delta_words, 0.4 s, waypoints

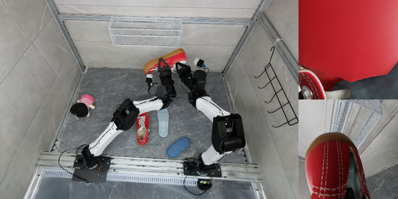R 156 611 647, -44 -8 90, 30 93 23, 0. L 72 619 659, -24 -37 90, -20 -89 -42, 86. Camera 938, 0 83 56, 100 0 0

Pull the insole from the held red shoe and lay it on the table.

R right 2 up 26 near 14 tipaway 16 ccw 4 tipleft 5 L right 2 up 3 near 2 cw 1 tipleft 1 close 41
